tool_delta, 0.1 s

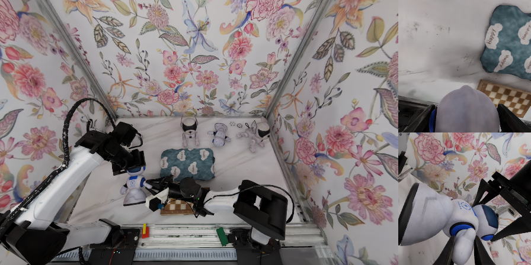R -205 600 220, -97 0 22, 15 -76 63, 25. L -279 584 293, 3 98 17, 94 -9 33, 77. Camera 796, 0 77 64, 100 0 0

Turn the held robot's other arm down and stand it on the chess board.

R504487495501504433489 L493501501500497506459
